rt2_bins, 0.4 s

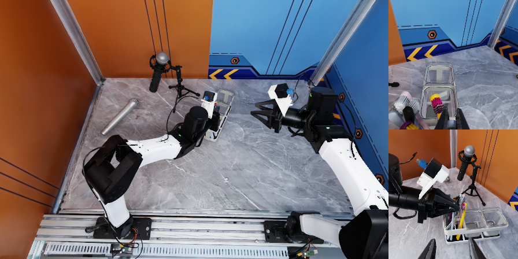R 335 -155 292, 48 83 -28, 87 -50 0, 34. L 412 -30 194, 83 -50 -25, -49 -86 12, 8. Camera -98 44 849, 53 1 -85, 2 -100 0

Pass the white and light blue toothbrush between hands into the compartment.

0 128 128 128 128 128 128 161 127 128 127 128 128 128 255
